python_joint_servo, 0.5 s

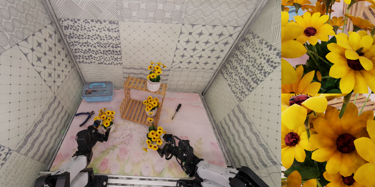R joints 36 67 5 40 -13 -8, 222 -97 85, 59 71 -38, 77 -63 3, 93. L joints 9 62 5 33 21 13, 296 287 92, 90 -24 -37, -27 -96 -5, 93. Camera -59 39 857, 67 0 -75, 4 -100 3
right.servo_j([0.634, 1.166, 0.087, 0.694, -0.229, -0.148])
right.gripper.move(0.093)
left.servo_j([0.154, 1.083, 0.095, 0.575, 0.371, 0.229])
left.gripper.move(0.093)

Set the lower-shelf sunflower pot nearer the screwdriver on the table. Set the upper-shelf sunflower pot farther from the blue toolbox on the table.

right.servo_j([0.530, 0.543, 0.118, -0.074, -0.338, -0.195])
right.gripper.move(0.094)
left.servo_j([0.302, 0.596, 0.166, -0.138, 0.513, 0.311])
left.gripper.move(0.094)
